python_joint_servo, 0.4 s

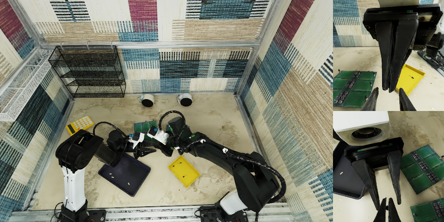R joints 36 85 53 -15 -26 -25, 275 -20 136, 24 71 -66, 94 -33 -2, 4. L joints -27 119 39 79 69 1, 278 -5 113, -8 -100 0, -100 8 1, 30. Camera -127 -61 884, 63 -1 -77, -3 -100 -1
right.servo_j([0.635, 1.479, 0.927, -0.270, -0.450, -0.430])
right.gripper.move(0.004)
left.servo_j([-0.463, 2.078, 0.685, 1.382, 1.196, 0.010])
left.gripper.move(0.030)

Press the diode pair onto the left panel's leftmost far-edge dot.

right.servo_j([0.664, 1.526, 0.961, -0.171, -0.270, -0.238])
right.gripper.move(0.000)
left.servo_j([-0.389, 1.896, 0.656, 0.906, 1.246, 0.315])
